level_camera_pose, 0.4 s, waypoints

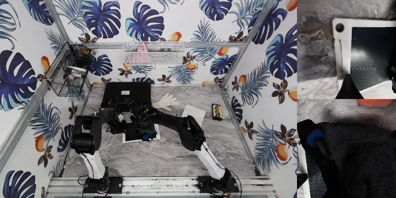R -69 865 463, -26 94 21, 96 24 13, 31. L -171 879 431, 30 95 1, 95 -30 11, 0. Camera 897, -1 77 63, 100 1 0
R483716366474594521596524513031 L457720358530595501595470511000

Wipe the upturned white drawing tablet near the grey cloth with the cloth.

R492695362480597516598518512000 L456721357527596498596473512000
